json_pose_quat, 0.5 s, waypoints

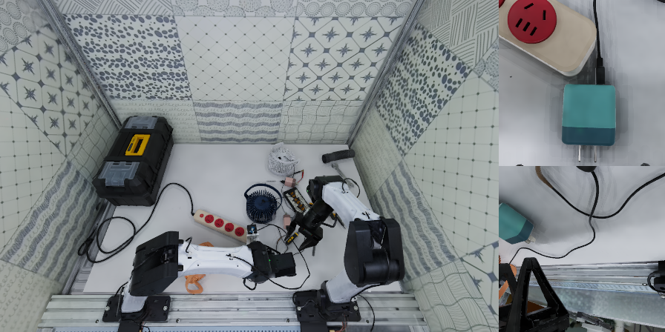R 176 -203 126, -40 49 -78, -53 -81 -24, 50. L 151 -68 59, 48 7 -87, 13 -99 -1, 66. Camera -100 -50 884, 62 0 -78, 0 -100 0
{"right": {"position": [0.176, -0.203, 0.126], "rotation": [0.201, -0.913, 0.231, 0.268], "gripper": 0.050}, "left": {"position": [0.151, -0.068, 0.059], "rotation": [0.019, -0.966, -0.061, -0.252], "gripper": 0.066}}

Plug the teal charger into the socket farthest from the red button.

{"right": {"position": [0.177, -0.203, 0.126], "rotation": [0.202, -0.914, 0.231, 0.266], "gripper": 0.049}, "left": {"position": [0.170, -0.070, 0.023], "rotation": [0.017, -0.966, -0.044, -0.253]}}
